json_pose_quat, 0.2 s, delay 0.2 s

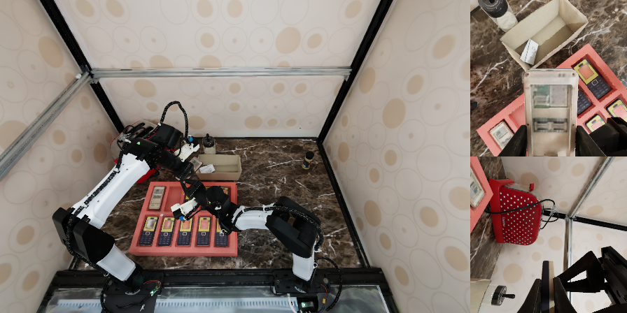R 302 133 219, 63 77 0, -16 13 98, 14. L 343 122 244, 37 -29 -88, -63 -78 -1, 47. Camera -129 -55 885, 64 -1 -77, -1 -100 0
{"right": {"position": [0.302, 0.133, 0.219], "rotation": [0.306, 0.168, 0.687, 0.637], "gripper": 0.014}, "left": {"position": [0.343, 0.122, 0.244], "rotation": [0.077, 0.915, -0.324, 0.228], "gripper": 0.047}}

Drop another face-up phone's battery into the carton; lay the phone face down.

{"right": {"rotation": [0.306, 0.169, 0.688, 0.637], "gripper": 0.000}, "left": {"position": [0.345, 0.121, 0.241], "rotation": [0.078, 0.916, -0.324, 0.224], "gripper": 0.037}}
